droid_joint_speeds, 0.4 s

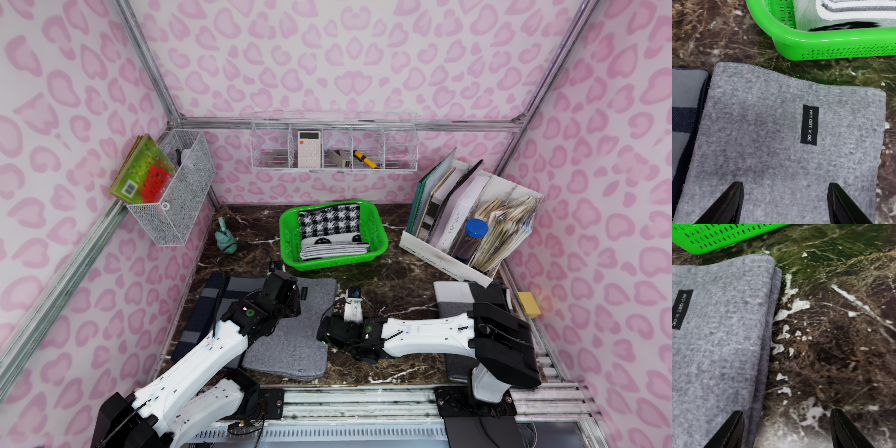R joints 74 100 60 -25 35 70, 198 37 73, 64 18 -75, 1 -97 -22, 55. L joints -32 55 38 -38 -15 -32, 241 202 127, 60 -8 -79, 3 -99 13, 55. Camera -122 60 882, 65 0 -76, -1 -100 -1

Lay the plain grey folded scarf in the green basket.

[0.14, 0.23, -0.09, 0.21, 0.13, 0.22, 0.39, -0.03, -0.02, -0.21, 0.18, -0.01, -0.03, 0.40]
